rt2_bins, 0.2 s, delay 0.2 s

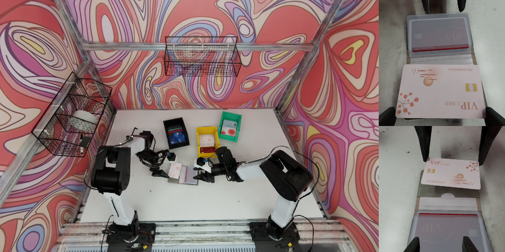R 250 25 46, 5 89 -46, 100 -7 -2, 43. L 279 160 47, -13 -66 -74, -98 18 2, 85. Camera -130 61 878, 64 -1 -77, -1 -100 0

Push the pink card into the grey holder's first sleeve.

0 127 125 117 128 128 128 132 126 122 122 126 128 130 34
